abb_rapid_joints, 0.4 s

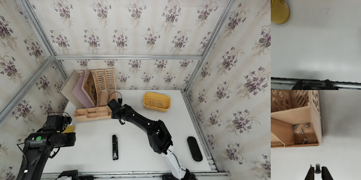R joints 46 133 115 -46 11 45, 403 85 101, 46 20 -87, 4 -98 -20, 9. L joints 4 56 64 -79 0 0, 181 314 211, 33 3 -94, 7 -100 -1, 28. Camera -63 -26 883, 68 -3 -73, -2 -100 2
T_ROB_R: MoveAbsJ [45.6,133.0,115.5,-45.6,10.8,44.7], vmax, fine, tool0;
T_ROB_R: g_MoveTo 8.9;
T_ROB_L: MoveAbsJ [3.6,55.5,63.5,-78.9,0.5,0.2], vmax, fine, tool0;
T_ROB_L: g_MoveTo 28.1;

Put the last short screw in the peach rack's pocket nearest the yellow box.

T_ROB_R: MoveAbsJ [46.0,145.2,127.4,-38.9,11.2,30.5], vmax, fine, tool0;
T_ROB_R: g_MoveTo 4.6;
T_ROB_L: g_MoveTo 27.6;
